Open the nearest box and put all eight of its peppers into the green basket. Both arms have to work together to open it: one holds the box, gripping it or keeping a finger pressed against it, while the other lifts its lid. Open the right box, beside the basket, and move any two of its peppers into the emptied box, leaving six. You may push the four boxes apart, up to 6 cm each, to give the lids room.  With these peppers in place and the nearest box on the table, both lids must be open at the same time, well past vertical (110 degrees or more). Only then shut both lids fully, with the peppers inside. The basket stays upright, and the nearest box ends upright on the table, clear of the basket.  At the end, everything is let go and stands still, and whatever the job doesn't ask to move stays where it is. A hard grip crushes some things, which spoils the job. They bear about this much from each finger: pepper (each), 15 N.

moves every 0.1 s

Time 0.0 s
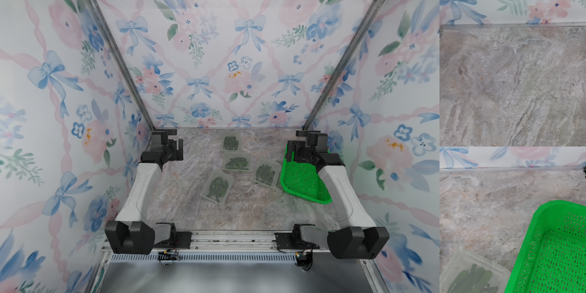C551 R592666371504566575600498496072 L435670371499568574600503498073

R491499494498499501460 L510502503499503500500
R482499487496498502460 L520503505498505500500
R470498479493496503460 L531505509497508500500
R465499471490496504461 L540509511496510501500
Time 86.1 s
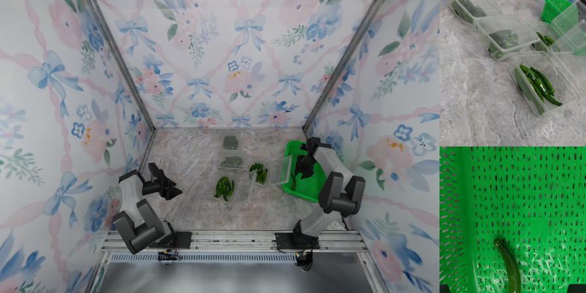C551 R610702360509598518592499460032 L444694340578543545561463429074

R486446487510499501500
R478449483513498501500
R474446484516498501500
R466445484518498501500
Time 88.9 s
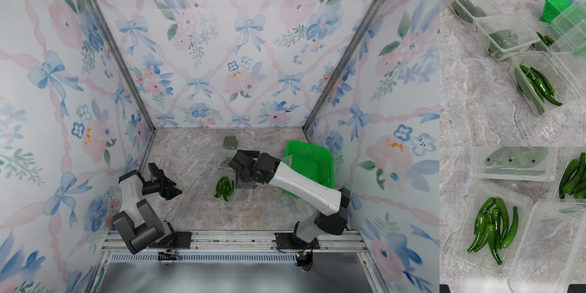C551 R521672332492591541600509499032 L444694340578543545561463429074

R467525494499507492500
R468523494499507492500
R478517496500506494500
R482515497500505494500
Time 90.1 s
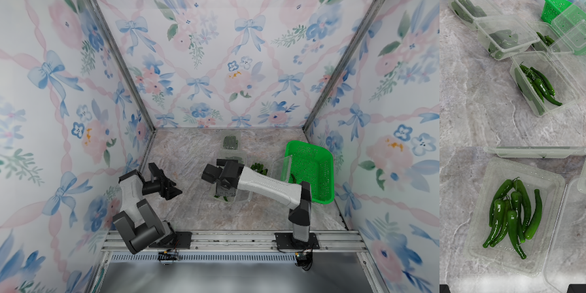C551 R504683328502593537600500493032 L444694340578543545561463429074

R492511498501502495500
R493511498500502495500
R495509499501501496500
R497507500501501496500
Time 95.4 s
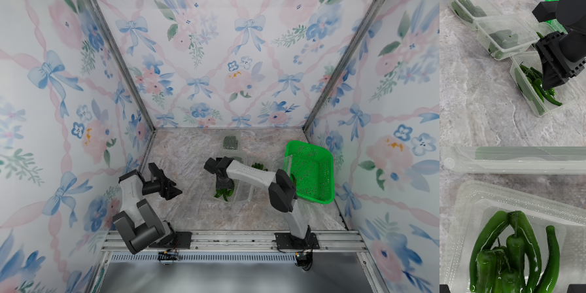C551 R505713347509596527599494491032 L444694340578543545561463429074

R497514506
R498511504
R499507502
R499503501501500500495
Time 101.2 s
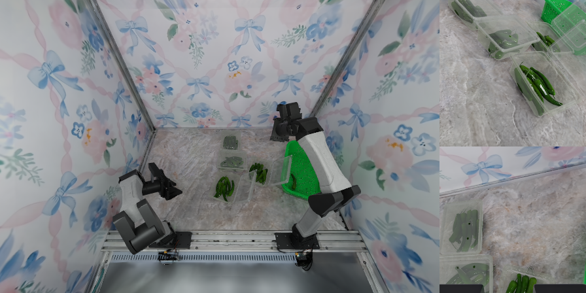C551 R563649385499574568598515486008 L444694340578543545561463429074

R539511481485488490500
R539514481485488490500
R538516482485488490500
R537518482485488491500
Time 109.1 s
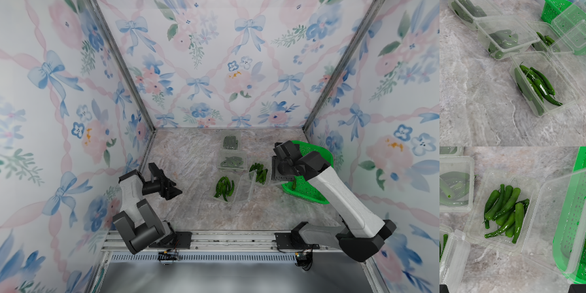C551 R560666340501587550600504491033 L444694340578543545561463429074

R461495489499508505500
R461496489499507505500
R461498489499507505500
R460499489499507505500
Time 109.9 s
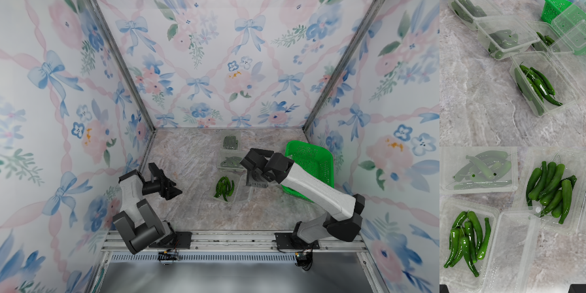C551 R533671334499589545599507488033 L444694340578543545561463429074

R460507491498502499500
R462510491498502498500
R463512491498501497500
R464514490498501497500
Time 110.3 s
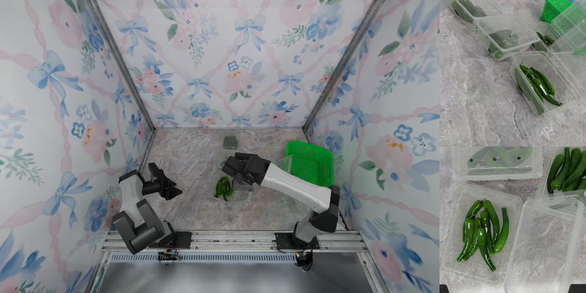C551 R520676332502591542599502489033 L444694340578543545561463429074

R466514490497500497500
R477508493
R480506494
R482504493499501500500
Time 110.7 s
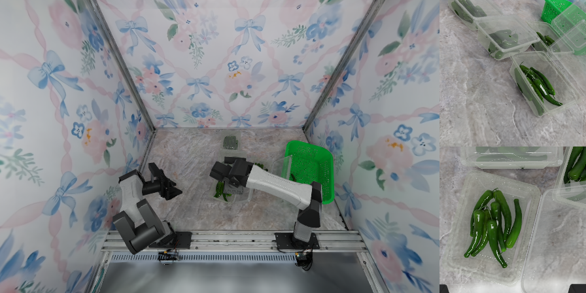C551 R512682331505591540600499490033 L444694340578543545561463429074

R480504492499500500500
R481505493
R485504493498500499500
R488501494
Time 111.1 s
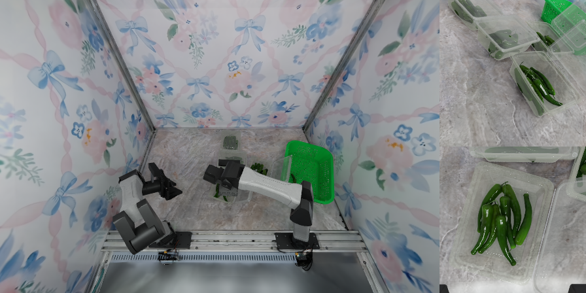C551 R507685330507592539600497491033 L444694340578543545561463429074

R488499494
R490499493
R490500493499500500500
R490501493
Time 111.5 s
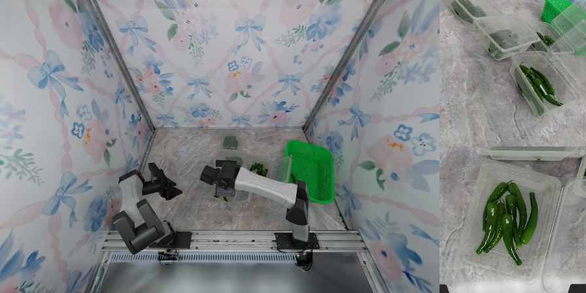C551 R505686330507592539600496491033 L444694340578543545561463429074

R491500494
R494499494
R495496495
R497495495
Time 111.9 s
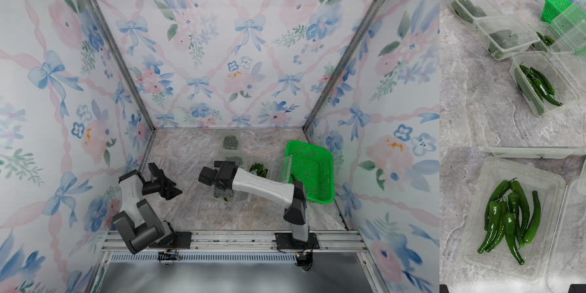C551 R503687329507592539600496491033 L444694340578543545561463429074

R497495495
R497496495
R497496495
R497496495
R498498497
hold
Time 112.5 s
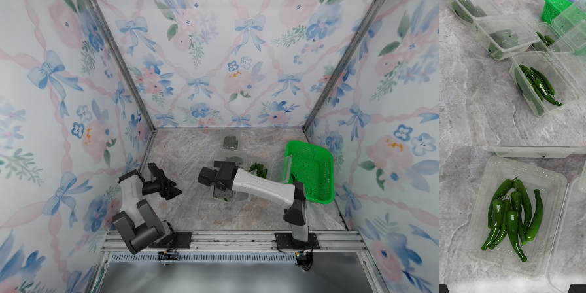C551 R502686328506592539600497491033 L444694340578543545561463429074

hold
hold
hold
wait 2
R501506504496494500500
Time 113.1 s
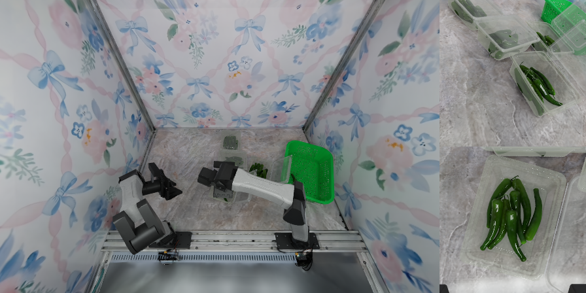C551 R502686328507592538600496491033 L444694340578543545561463429074

R502513508494488501500
R502520512491482501500
R503524516491479502500
R501521517491477504500
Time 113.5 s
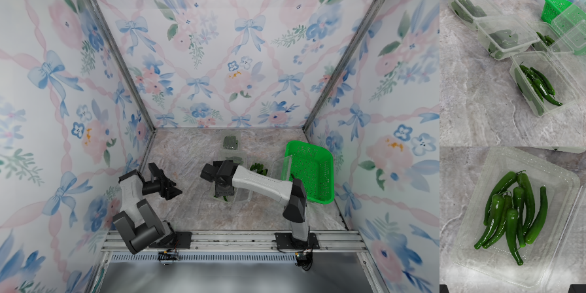C551 R504693331504595530600495505033 L444694340578543545561463429074

R498521516491475506500
R497520515492476506500
R497520514493478505500
R497519512494481504500
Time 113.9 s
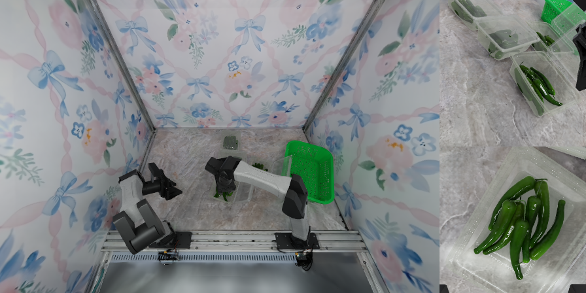C551 R504698336495598521597500523033 L444694340578543545561463429074

R498517508495485503500
R499515506496487502500
R500513505497489502500
R501513506497491502500
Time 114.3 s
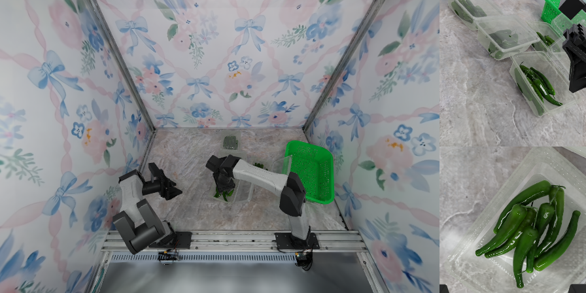C551 R503701337490598516594504534033 L444694340578543545561463429074

R502514507497491501500
R502514507497492501500
R502513507497492501500
R501510505498494501500
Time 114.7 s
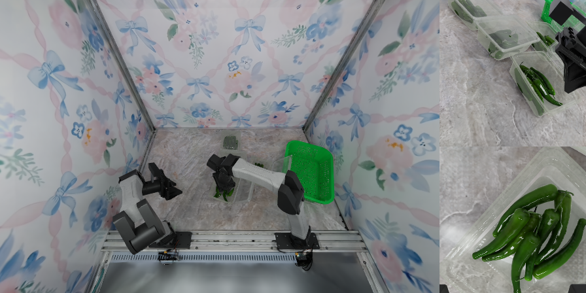C551 R503704338489599512592505539033 L444694340578543545561463429074

R501507503499496501500
R501504503
R501504502
R501504502
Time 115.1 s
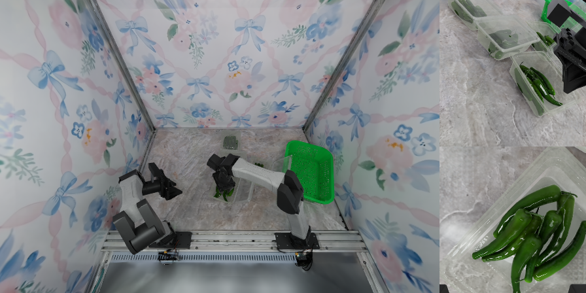C551 R503705338488599511591506541033 L444694340578543545561463429074

R501504503
R501503502
R501502502
hold
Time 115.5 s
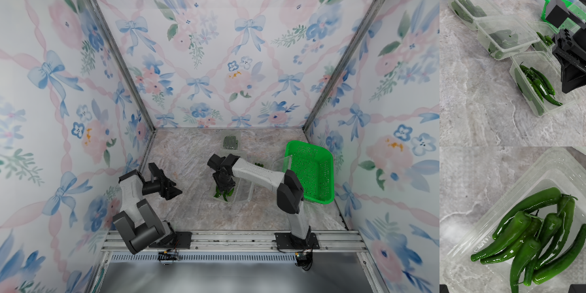C551 R503706339488599511591506542033 L444694340578543545561463429074

hold
hold
hold
R499509501
R498518501
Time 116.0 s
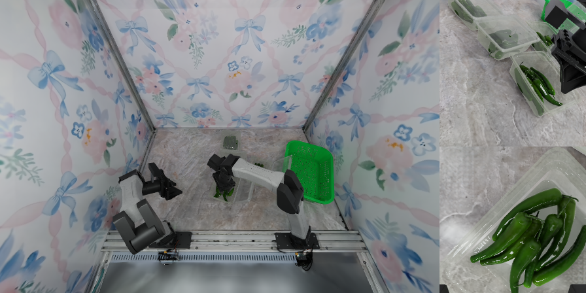C551 R503707339488599511591506542033 L444694340578543545561463429074

R496526502
R495529503
R493526505
R493522505
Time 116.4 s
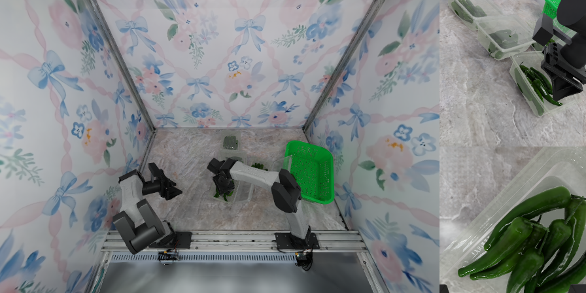C551 R503715339489599510591505542033 L444694340578543545561463429074

R492518505
R493517504
R495512503
R496508502
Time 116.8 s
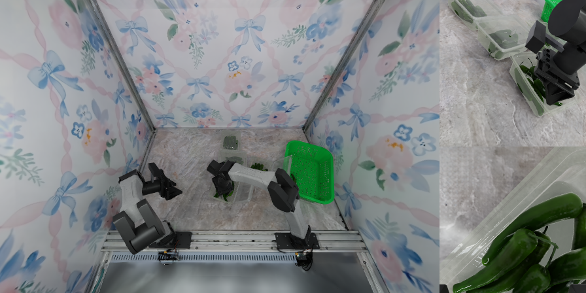C551 R502720340488599511591506542033 L444694340578543545561463429074

R497503502501500500495
R497502502501500500495
R498502501501500500495
R498502501501500500495
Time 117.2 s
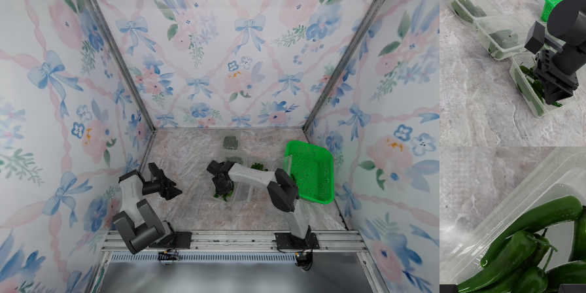C551 R502720340488599511591506542026 L444694340578543545561463429074

R498501501501500500495
R499501501500500500495
R500501501500500499496
R500500501500500499495
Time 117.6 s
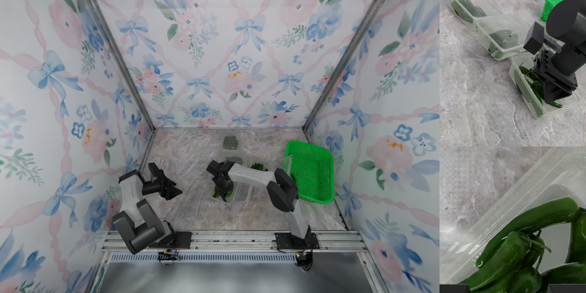C551 R501721340488599511591506542016 L444694340578543545561463429074

hold
hold
hold
hold
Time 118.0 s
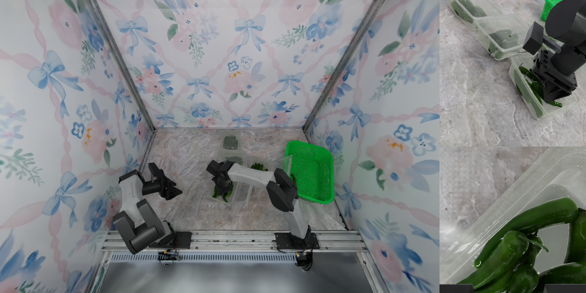C551 R501721340488599511591506542015 L444694340578543545561463429074

hold
hold
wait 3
R500499500500500501495
R500499500500500501495
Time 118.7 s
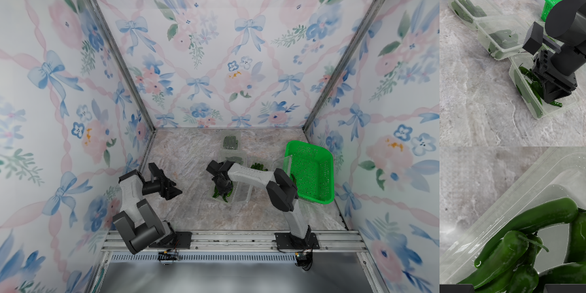C551 R501721340488599511591506542014 L444694340578543545561463429074

R500500499500500500495
R500500499501500500495
R500500500501500500495
hold
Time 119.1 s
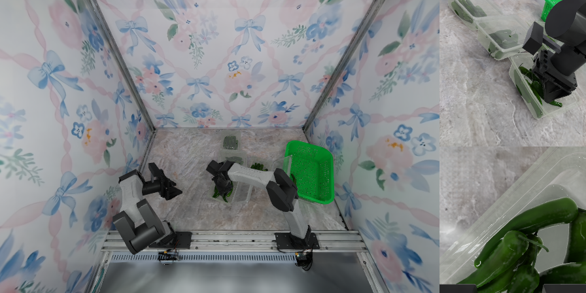C551 R501721340488599511591506542013 L444694340578543545561463429074

R500499500500500501508
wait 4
R501491500
R502483501
R503473501
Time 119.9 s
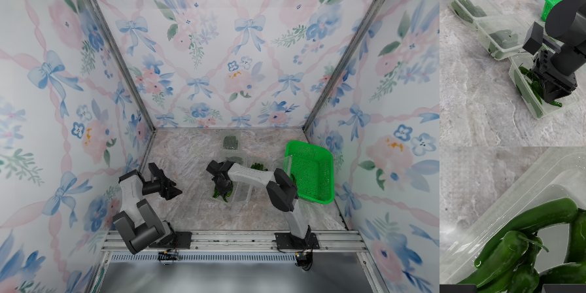C551 R501720340488599511591506542013 L444694340578543545561463429074

R503462501
R503452501
R503445502
R505446501
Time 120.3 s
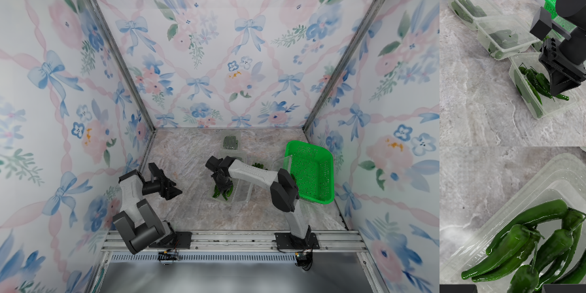C551 R500711341487599512590507542013 L444694340578543545561463429074

R507451500
R509465498
R510478496
R510486496
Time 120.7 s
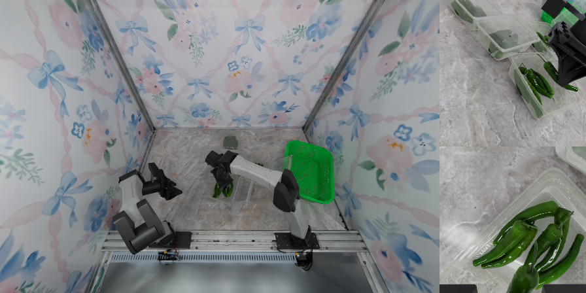C551 R500703342487598512590507542013 L444694340578543545561463429074

R508488497
R506488498
R504488499
R503488500
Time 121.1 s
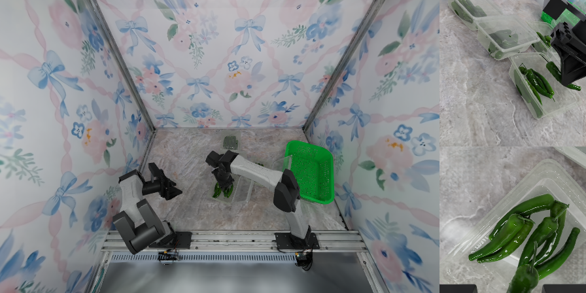C551 R502703341489599510590505542013 L444694340578543545561463429074

R501489501
R499493501
R499497500
R499501500
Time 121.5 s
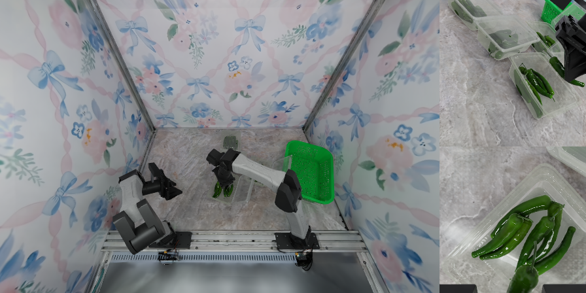C551 R502699341488599512590506542013 L444694340578543545561463429074

R500503500
R499503500
R499503500
R499502500
R499502500
R499502500
R499502500
R499502500
R507490508504501502500
R514479517509502504500
R524464528514503508500
R530451534518504510500
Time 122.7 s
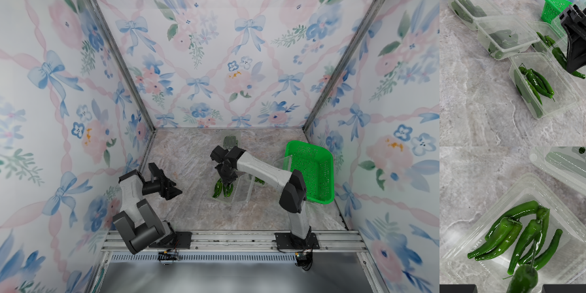C551 R506693345484597517591508541013 L444694340578543545561463429074

R532446539521504511500
R531448539522504511500
R532455537522503510500
R534460535521503508500
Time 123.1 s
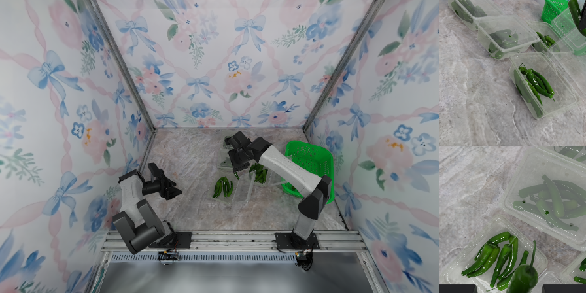C551 R517675357473588538592512538013 L444694340578543545561463429074

R539462533521503508500
R542462531521503509500
R543468525515503504500
R539472520509503500500
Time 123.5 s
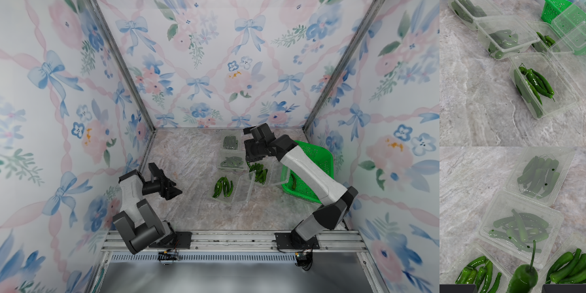C551 R532662366470577556593512534013 L444694340578543545561463429074

R532479515504502497500
R534486507499502494500
R540492501494502492500
R542498498491503490500
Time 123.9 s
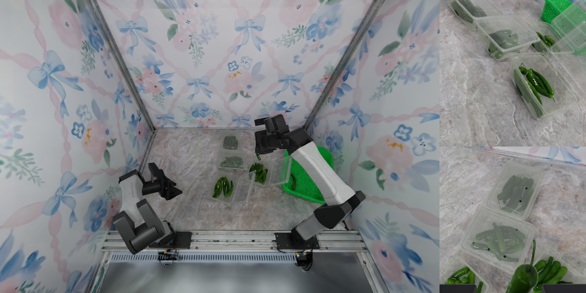C551 R544653371475575561595508530013 L444694340578543545561463429074

R544504495489503489500
R545508492487503489500
R544509490487502489500
R545511490487503489500
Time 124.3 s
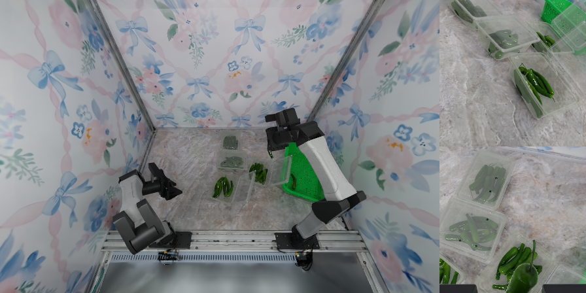C551 R558651371485581557597501524013 L444694340578543545561463429074

R545514488488503489500
R543516488488503490500
R544520488488503490500
R543522489488502491500
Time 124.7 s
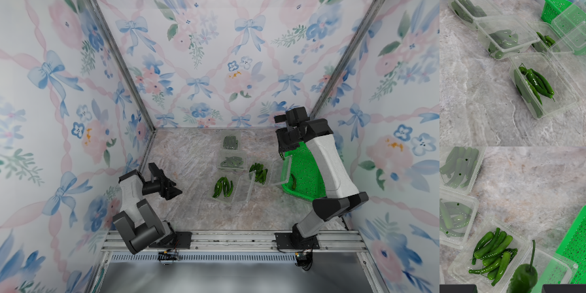C551 R572654369494586551598496519013 L444694340578543545561463429074

R541525488488502491500
R540528487487501493500
R538530486486500495500
R536530486487499497500
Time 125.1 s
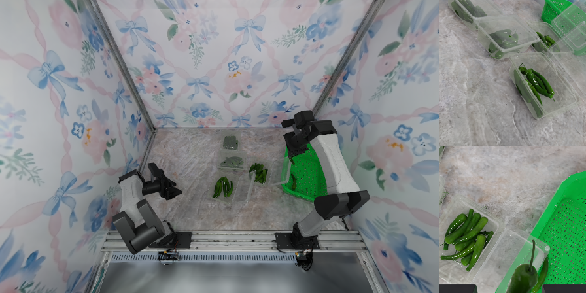C551 R585662366502591540598491516013 L444694340578543545561463429074

R533532486487499499500
R529534486487498500500
R526534488488498501500
R525536491490498501500
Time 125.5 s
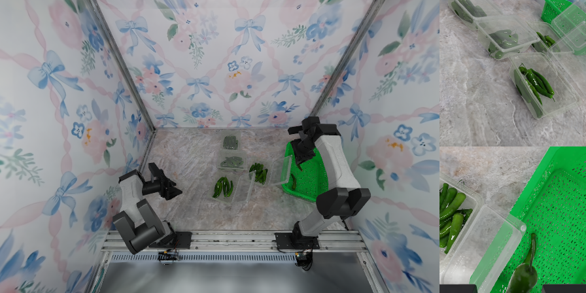C551 R595671362503596529599492515013 L444694340578543545561463429074

R524538493490498501500
R523540495491498501500
R522541496490498501500
R523544496490498500500
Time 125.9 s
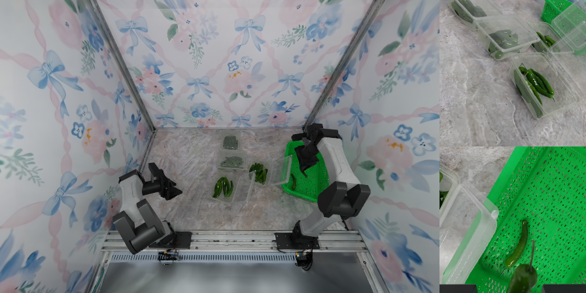C551 R604682358502598518599495515013 L444694340578543545561463429074

R522544496489498500500
R522545495489499500500
R523545496489499500500
R522543496490499500500
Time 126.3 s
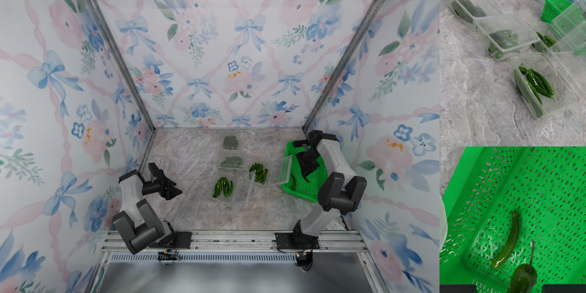C551 R610695356501600506599498515013 L444694340578543545561463429074

R521544495493499500500
R520546495496499499500
R517539496498499499500
R513538499
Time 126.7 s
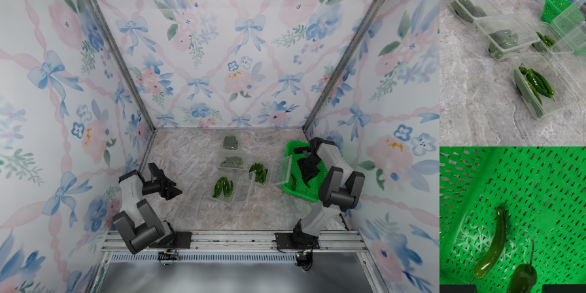C551 R615706353500600501599500515013 L444694340578543545561463429074

R509539503
R506541502
R504542501
R504531502499499498514
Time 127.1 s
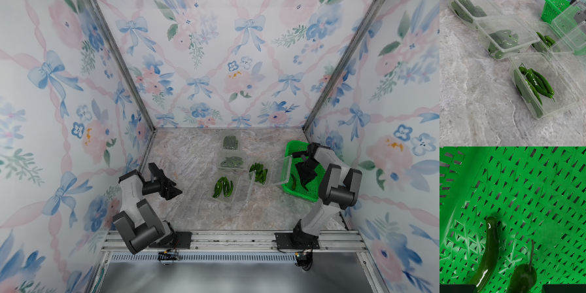C551 R616716353499600501599500516015 L444694340578543545561463429074

R504519502500500498508
R504511502
R503508499499500499495
R502508497
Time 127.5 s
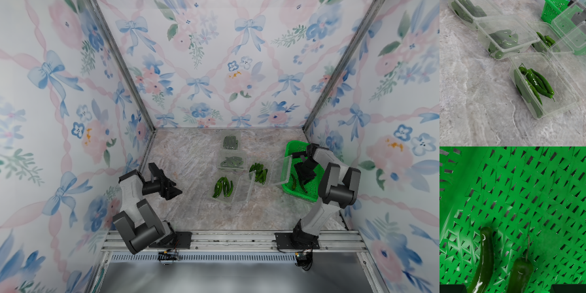C551 R617718355500600503599499516020 L444694340578543545561463429074

R502508496
R501507495
R501506496
R500503497499500499505
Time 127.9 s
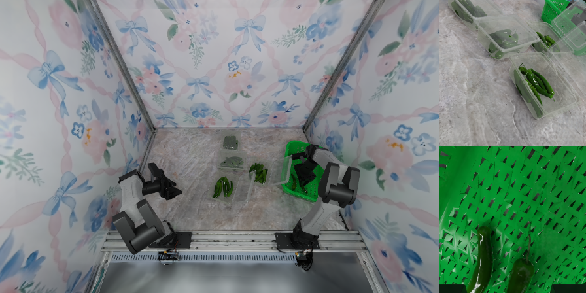C551 R617720354501600501599499516021 L444694340578543545561463429074

R501501499500500499505
hold
hold
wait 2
R498481500
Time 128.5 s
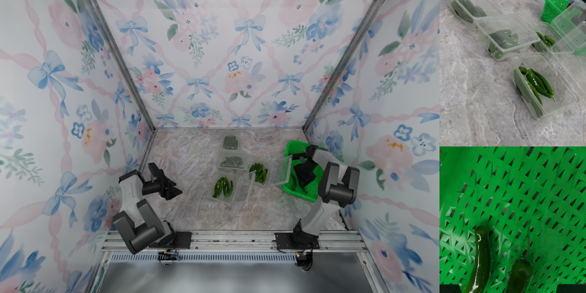C551 R617720353501600501599499516024 L444694340578543545561463429074

R497463499
R490445494502500500509
R484433490504500500509
R473431479511500500506
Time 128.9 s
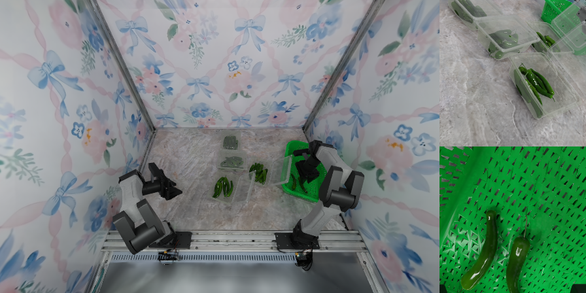C551 R616707353502600504599497517034 L444694340578543545561463429074

R463437472517500501500
R456445466520501501500
R453451464519502503500
R450458468518502504500
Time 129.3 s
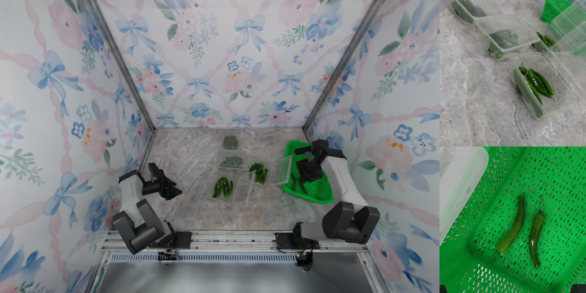C551 R605687344506596528598489517034 L444694340578543545561463429074

R448463471517502504500
R449471474514503504500
R454477477512504504500
R462482480509506503500
